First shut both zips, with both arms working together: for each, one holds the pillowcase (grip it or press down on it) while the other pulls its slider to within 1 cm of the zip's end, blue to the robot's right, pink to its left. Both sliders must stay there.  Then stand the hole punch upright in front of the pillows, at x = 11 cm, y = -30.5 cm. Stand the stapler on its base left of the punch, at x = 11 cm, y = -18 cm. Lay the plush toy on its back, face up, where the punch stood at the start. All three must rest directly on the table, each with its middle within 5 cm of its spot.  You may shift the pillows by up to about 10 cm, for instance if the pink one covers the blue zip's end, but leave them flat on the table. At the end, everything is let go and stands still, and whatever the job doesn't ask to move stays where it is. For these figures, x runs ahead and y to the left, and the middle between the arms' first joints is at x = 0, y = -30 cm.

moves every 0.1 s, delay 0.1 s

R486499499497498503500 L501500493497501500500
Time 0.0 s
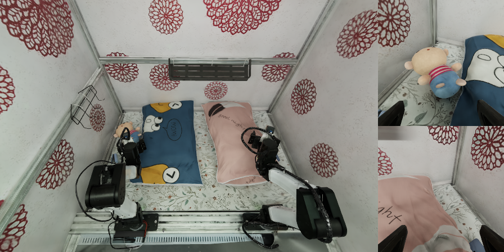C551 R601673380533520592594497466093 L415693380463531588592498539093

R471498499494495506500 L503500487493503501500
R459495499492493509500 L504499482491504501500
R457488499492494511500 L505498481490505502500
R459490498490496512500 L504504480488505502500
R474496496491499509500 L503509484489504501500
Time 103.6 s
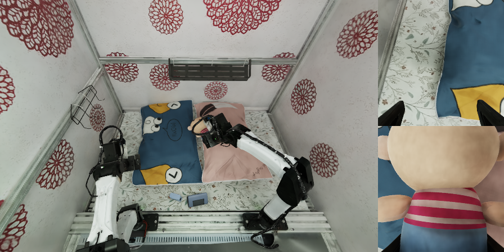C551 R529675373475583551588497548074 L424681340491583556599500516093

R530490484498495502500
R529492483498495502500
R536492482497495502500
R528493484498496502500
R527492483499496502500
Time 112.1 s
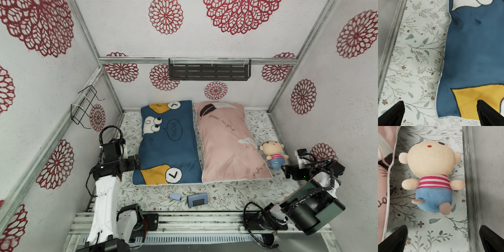C551 R635695342498572569600498506092 L424681340491583556599500516093

R487475483498497506500
R488484489499498505500
R490490493499498504500
R492493496499499503500
R495493498
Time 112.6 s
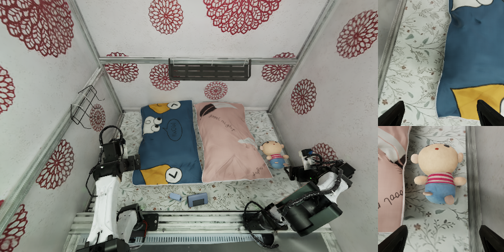C551 R633689337493574567600502508092 L424681340491583556599500516093

R497492499
R498491500
R498492500
R498495500
hold
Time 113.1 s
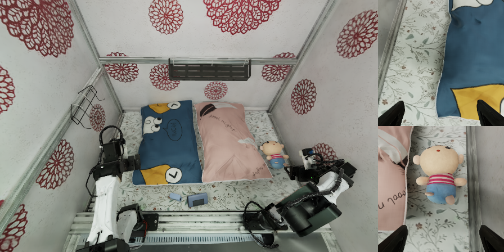C551 R633687337493573568600502508092 L424681340491583556599500516093

hold
hold
hold
hold
hold
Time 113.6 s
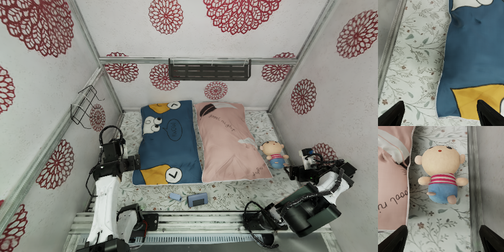C551 R632687337492573567600503508092 L424681340491583556599500516093

hold
hold
hold
hold
hold
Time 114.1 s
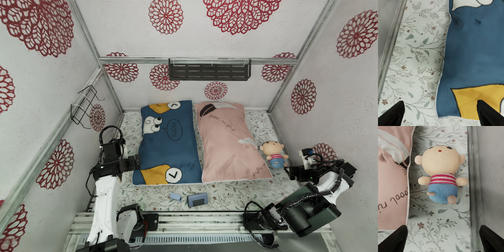C551 R632687337492573567600503508092 L424681340491583556599500516093

hold
hold
hold
hold
hold
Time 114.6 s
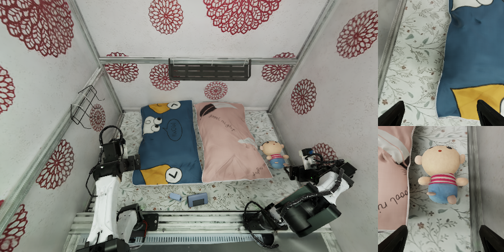C551 R632687337492573567600503508092 L424681340491583556599500516093

done
